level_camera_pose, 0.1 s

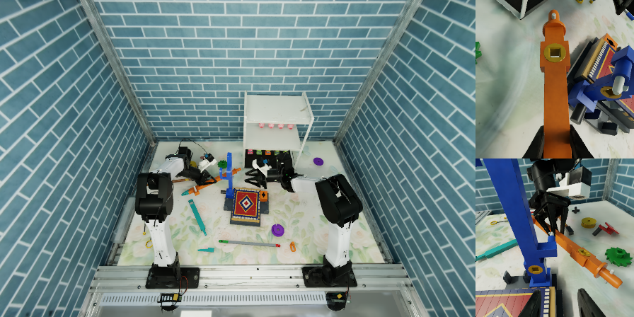R 50 768 512, -97 22 8, 9 6 99, 37. L -116 815 525, 76 64 8, 45 -44 -78, 22. Camera 892, 0 78 63, 100 0 0
R512692378403522508509506599037 L471704381576564508545456422022

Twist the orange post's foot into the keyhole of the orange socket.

R512692378403522507509507599037 L462698376572568515559451436000
